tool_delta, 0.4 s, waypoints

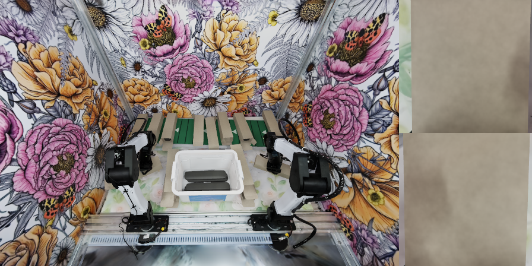R 417 792 440, 39 92 -3, -40 14 -90, 67. L -350 798 449, -32 93 -20, -41 5 91, 69. Camera 853, -2 74 67, 100 3 0

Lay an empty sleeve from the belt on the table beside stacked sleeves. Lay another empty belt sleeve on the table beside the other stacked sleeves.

R508505500499504499495 L506486498502503502494
